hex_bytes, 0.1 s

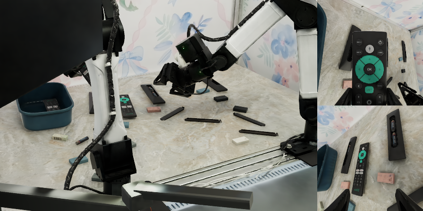R 27 539 1383, -61 54 57, 77 57 29, 64. L -216 464 1343, 29 61 74, 71 -65 27, 44. Camera 639, 1 40 92, 100 -1 0

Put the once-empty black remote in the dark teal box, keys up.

81D8178847688137654668757697FB8BB803881AB1
